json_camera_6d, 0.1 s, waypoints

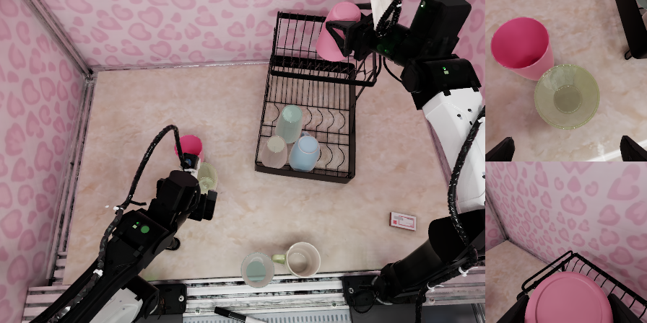R 209 -295 617, -60 -61 52, 79 -57 23, 68. L -123 71 758, 15 -27 95, 97 23 -9, 90. Camera 860, -1 -38 -93
{"right": {"position": [0.209, -0.295, 0.617], "rotation": [-0.159, -0.544, -0.824, 0.786, -0.575, 0.227], "gripper": 0.068}, "left": {"position": [-0.123, 0.071, 0.758], "rotation": [0.194, -0.937, -0.292, 0.969, 0.229, -0.091], "gripper": 0.090}}

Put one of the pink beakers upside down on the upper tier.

{"right": {"position": [0.167, -0.338, 0.644], "rotation": [-0.163, -0.571, -0.805, 0.790, -0.565, 0.240], "gripper": 0.028}, "left": {"position": [-0.120, 0.065, 0.774], "rotation": [0.196, -0.935, -0.295, 0.968, 0.233, -0.095], "gripper": 0.090}}
